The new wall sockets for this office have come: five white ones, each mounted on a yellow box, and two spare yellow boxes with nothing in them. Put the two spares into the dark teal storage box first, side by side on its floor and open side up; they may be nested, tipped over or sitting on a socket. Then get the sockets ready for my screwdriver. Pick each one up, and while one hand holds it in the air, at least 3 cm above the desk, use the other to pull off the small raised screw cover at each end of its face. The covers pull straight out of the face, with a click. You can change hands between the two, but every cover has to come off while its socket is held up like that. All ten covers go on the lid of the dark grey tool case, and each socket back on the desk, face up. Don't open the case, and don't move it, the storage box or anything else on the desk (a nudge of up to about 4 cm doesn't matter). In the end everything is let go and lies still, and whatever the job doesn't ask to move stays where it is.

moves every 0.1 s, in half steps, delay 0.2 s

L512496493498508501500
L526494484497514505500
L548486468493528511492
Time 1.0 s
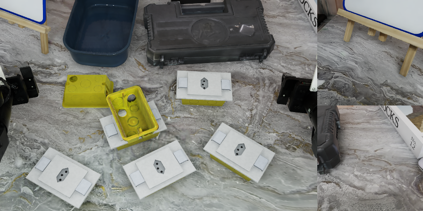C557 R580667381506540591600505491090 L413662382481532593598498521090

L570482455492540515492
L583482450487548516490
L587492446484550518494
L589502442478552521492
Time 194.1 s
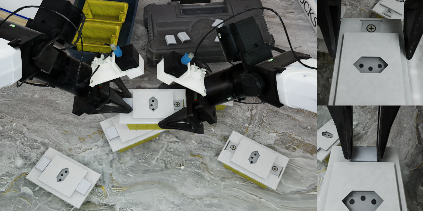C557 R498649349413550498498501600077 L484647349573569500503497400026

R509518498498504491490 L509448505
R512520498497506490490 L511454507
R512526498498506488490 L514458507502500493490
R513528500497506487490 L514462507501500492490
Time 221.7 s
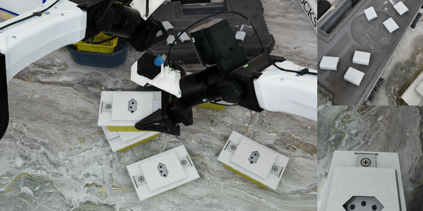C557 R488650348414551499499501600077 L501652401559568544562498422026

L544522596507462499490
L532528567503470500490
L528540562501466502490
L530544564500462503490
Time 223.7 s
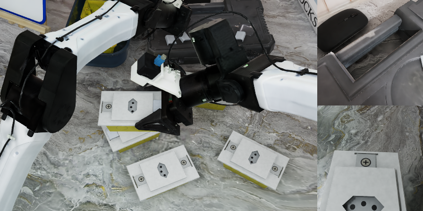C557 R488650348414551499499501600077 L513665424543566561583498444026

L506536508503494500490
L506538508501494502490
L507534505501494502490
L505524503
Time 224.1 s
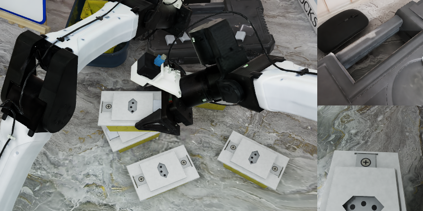C557 R488650348414551499499501600077 L513666425543566562583499445026

L504510499
L499510498
L497510497
L497510497
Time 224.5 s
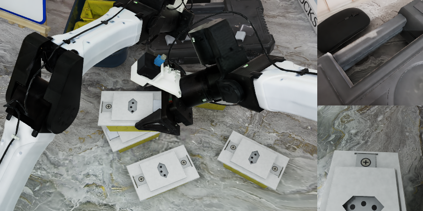C557 R488650348414551499499501600077 L514668426541564564584499446026

L497510497
L496508495
L497508497
L497510497
L497508497
L497508497
L497508497
L497508497
L497508497
L497508497
L497508497
L497508497
L497508497
L497508497497500503514
L497508497497500503514
L497506497497500503512
hold
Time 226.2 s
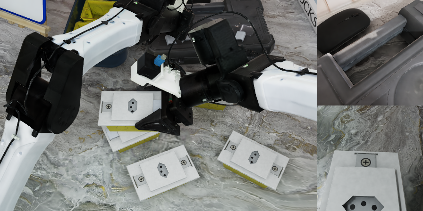C557 R488650348414551499499501600077 L514669425541566563584499446038

hold
hold
L499476498
L499452498
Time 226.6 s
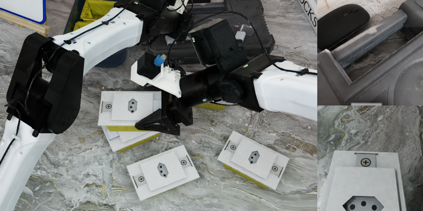C557 R488650348414551499499501600077 L514669425541566563584499446038

L484424477503510497507
L471396459506520495507
L462388438511528491514
L456376435514532489510
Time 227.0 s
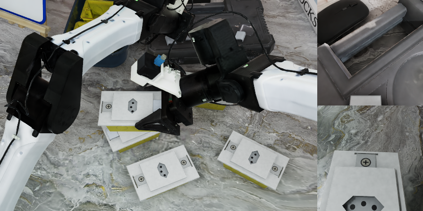C557 R488650348414551499499501600077 L512669421540570559583499444045

L461366444522534482506
L483366473527528480500
L488360473532530476510
L490358469534532475510
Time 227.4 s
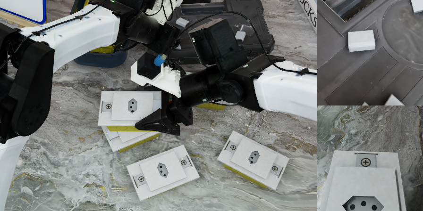C557 R488650348414551499499501600077 L502667408546575547575496435055

L479358453532536476506
L489360478533528478500
L502366496535522476500
L499378483532524479510
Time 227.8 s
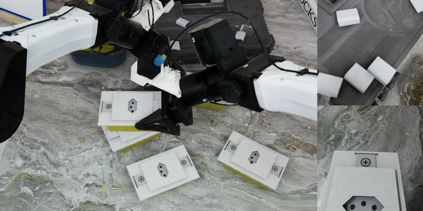C557 R488650348414551499499501600077 L496661400554573541567493426065

L486386457529530479510
L471380443529534479506
L479376463532528479500
L483380457532530479507
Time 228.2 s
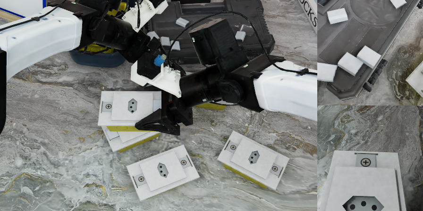C557 R488650348414551499499501600077 L493658393560571536559491420074

L482394444530534480507
L473404426526538481500
L479408447526530481500
L481408446529532481500
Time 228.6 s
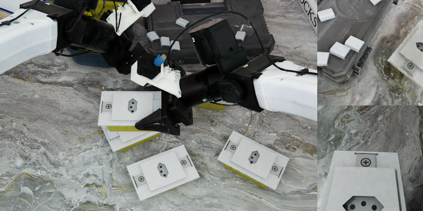C557 R488650348414551499499501600077 L488653384567568530548490413081

L480416436527534483500
L474424418524538482500
L480424438524530482500
L482428437526532481505
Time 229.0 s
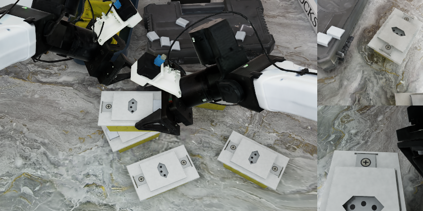C557 R488650348414551499499501600077 L482650375572565522537490408081

L481434430526534481505
L474440415526536481500
L481438433524530482500
L482440432526532481500
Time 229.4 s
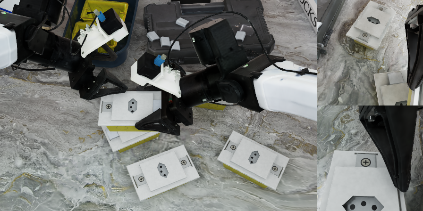C557 R488650348414551499499501600077 L477648365576563513525489404086

L480444426526534481500
L473452414523536481500
L490460428523530481500
L512470446523524484500
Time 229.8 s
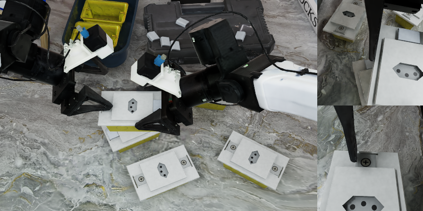C557 R488650348414551499499501600077 L472647354579561504512490401086

L532482466521516485500
L541484487523510484500
L538472499526508484500
L536470506524504485500
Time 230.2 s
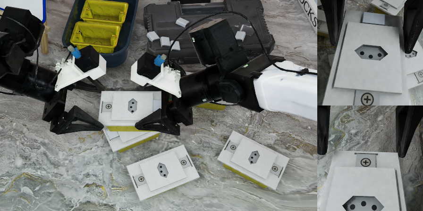C557 R488650348414551499499501600077 L473651348580560498504490401086

L536470506521504485500
L535474505520504486500
R500498503 L529472507520502486500
L526474507518502488500
